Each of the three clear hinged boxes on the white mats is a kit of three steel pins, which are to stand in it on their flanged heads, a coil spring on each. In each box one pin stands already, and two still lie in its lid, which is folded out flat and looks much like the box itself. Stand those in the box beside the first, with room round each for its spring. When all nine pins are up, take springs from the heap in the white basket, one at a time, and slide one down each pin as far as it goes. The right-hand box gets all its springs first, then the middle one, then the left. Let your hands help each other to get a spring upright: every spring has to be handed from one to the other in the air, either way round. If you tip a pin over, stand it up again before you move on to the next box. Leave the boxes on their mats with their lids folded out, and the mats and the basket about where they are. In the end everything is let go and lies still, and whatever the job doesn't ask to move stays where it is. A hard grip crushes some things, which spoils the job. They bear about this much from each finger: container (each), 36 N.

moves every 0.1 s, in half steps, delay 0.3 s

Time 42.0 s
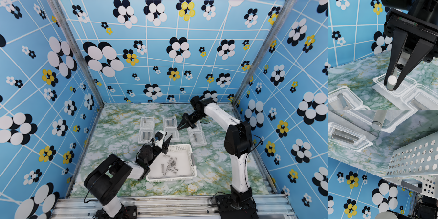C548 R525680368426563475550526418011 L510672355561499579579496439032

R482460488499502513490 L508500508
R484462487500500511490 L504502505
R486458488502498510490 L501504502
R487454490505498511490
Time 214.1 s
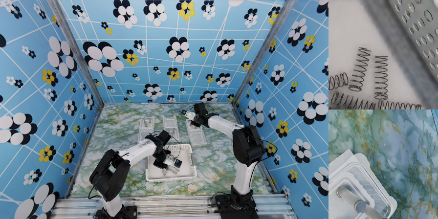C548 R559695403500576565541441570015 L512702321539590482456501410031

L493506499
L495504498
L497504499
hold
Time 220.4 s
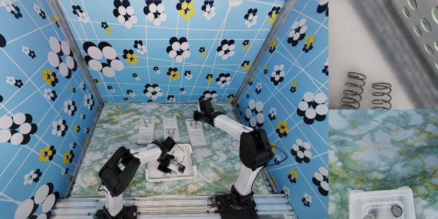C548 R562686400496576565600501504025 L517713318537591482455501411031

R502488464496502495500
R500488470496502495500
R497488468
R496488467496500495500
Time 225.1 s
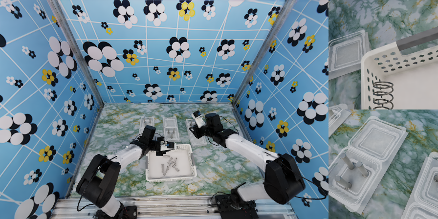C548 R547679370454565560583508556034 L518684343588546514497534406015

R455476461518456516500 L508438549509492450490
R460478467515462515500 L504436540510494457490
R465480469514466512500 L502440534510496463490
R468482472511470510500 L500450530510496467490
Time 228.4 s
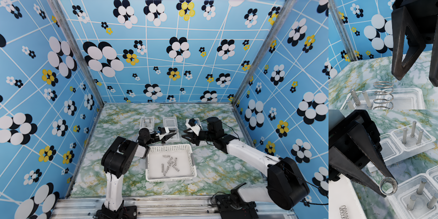C548 R530674355419547534542506591034 L520674362596495527528526407015

R483470527503506503500
R484472524503506503500
R482472523503506503500
R485476520503506503500
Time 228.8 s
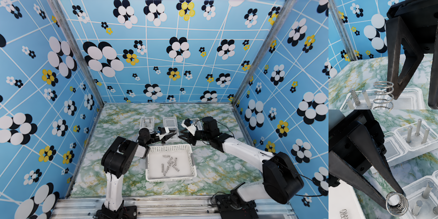C548 R526675357419548534541506591034 L520674362596495527528526407015

R486474519503506503500
R485472522503506503500
R487470521503506503500
R489472520503506503500
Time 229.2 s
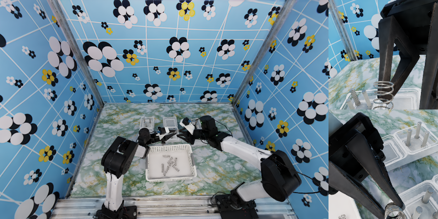C548 R524674358419548534541506591034 L520674362596495527528526407015

R494478516502506504500
R496480515
R495480513
R497478514
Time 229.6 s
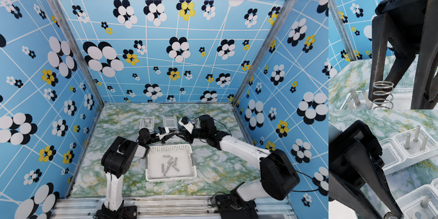C548 R523673359419548534542505591034 L520674362596495527528526407015

R497480512
R499488507
R500496504
hold
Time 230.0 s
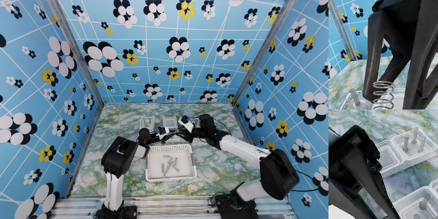C548 R522672360419547536543505590034 L520674362596495527528526407015

hold
R500500500502498499466
R500498500502498499466
R500498500502498499485
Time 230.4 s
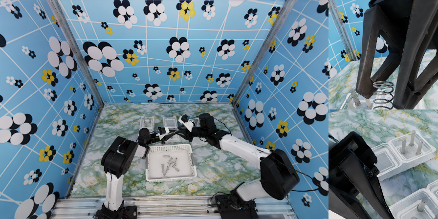C548 R522671361419546537544506590034 L520674362596495527528526407015

R500498500502500499485
R500498500500500500485
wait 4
L500500500500500500515
L499500498500500500515
L497500499500500500519
R501504497 L497500497500500500507
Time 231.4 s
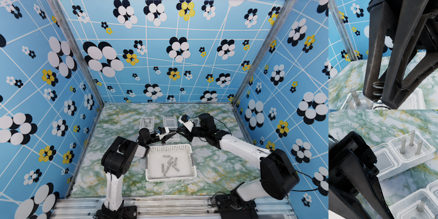C548 R522671361419547537544505590015 L520674362596495527528526408015

R501506497 L487502495
R501506497 L474502491
R501506497 L458504483498498501500
R501506497 L444504476494496502500
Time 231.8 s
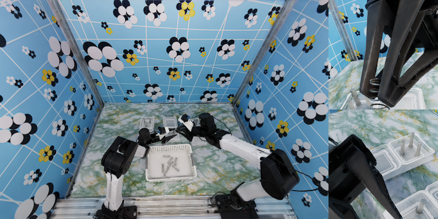C548 R522670361419546537544505590015 L520674362596495527528526408035

R505508502499500494490 L451502462487492506500
R510512509502502488490 L460500454480486509500
R521518524503506477490 L474508444468480512500
R531522541508510468490 L480520448461472515500
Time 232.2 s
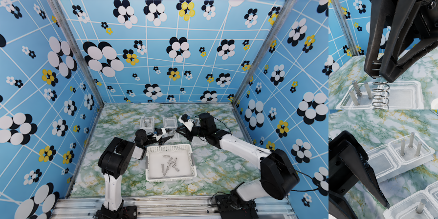C548 R522670361419546537544505590016 L514675360595496530530524408035

R538526553510512458490 L481532451453468518500
R548536556512514451490 L483544451450466520500
R553542558511514445490 L478550453446464521500
R557544556510514443490 L473556453442462523500
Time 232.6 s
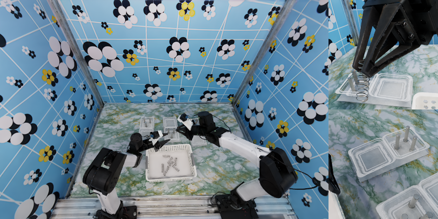C548 R523671364424552539545499589015 L509672351592504538537515409035

R559544555510514441490 L471560454440460522495
R561544554510516441490 L470562450440460522495
R562542552510516441490 L466568447438460523500
R560540553510514443490 L464572446437458525500
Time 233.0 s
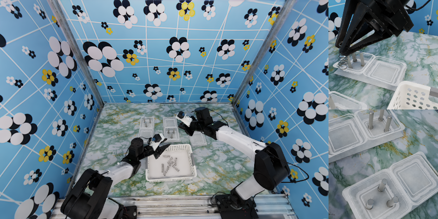C548 R528675373440565547548482586015 L508671343585518550550503413034

R560538553512514442490 L461572445437458525500
R560534553512514442490 L461568445437458525500
R558532549511514445490 L461554451442458523500
R553528542510512452490 L464540457450462521500
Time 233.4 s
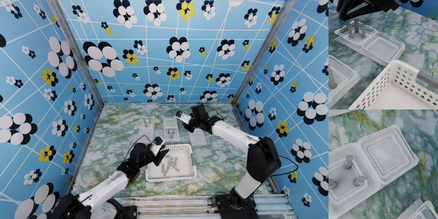C548 R535680381462575554547465581016 L506674334575536556563488423030

R545522533507510460490 L467534464460466517500
R537518525504506470490 L469532470466470517500
R533514521503506477490 L473528473471474515500
R529512516504504483490 L477520477474478511500
